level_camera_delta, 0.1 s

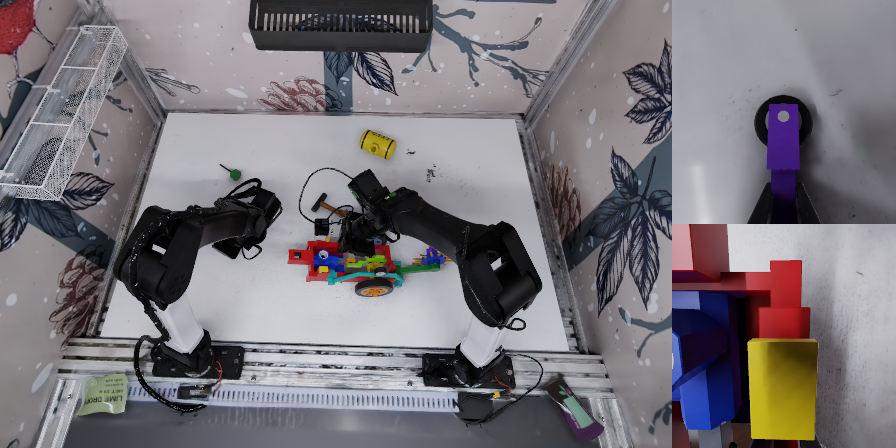R 4 842 366, -53 85 -4, -6 1 100, 12. L -312 889 414, -65 71 26, 37 -1 93, 14. Camera 908, -1 89 45, 100 1 0

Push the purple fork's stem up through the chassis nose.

R498498501501499502488 L500499501501500500486
